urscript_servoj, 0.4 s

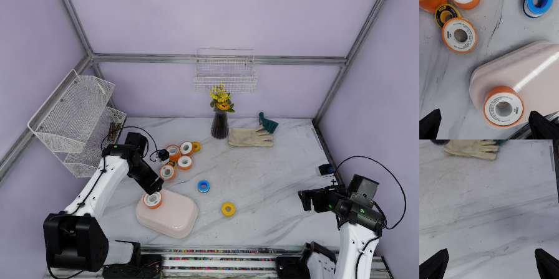R joints -31 39 43 -55 -27 -31, 208 -333 191, 69 12 -71, 17 -99 0, 95. L joints -4 77 66 -66 7 38, 265 262 158, 19 -15 -97, -69 -72 -3, 95. Camera -139 36 880, 65 0 -76, 1 -100 0
servoj([-0.5431, 0.6852, 0.7444, -0.9662, -0.4773, -0.5452]) # right
rq_move(1) # right
servoj([-0.0744, 1.3512, 1.1563, -1.1600, 0.1228, 0.6681]) # left
rq_move(1) # left

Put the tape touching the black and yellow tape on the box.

rq_move(0) # right
servoj([-0.0497, 1.8494, 1.5618, -1.1362, 0.2405, 1.0059]) # left
